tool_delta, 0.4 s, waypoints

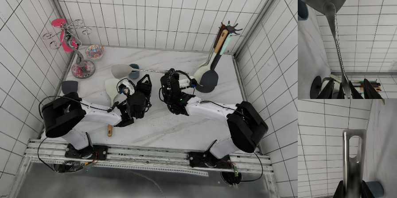R 133 655 548, 14 21 97, 9 97 -22, 22. L 8 647 494, 21 1 98, 1 -100 1, 44. Camera 867, 2 86 51, 100 -3 0

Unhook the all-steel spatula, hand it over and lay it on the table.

R497488499504502511478 L500500500500500500501
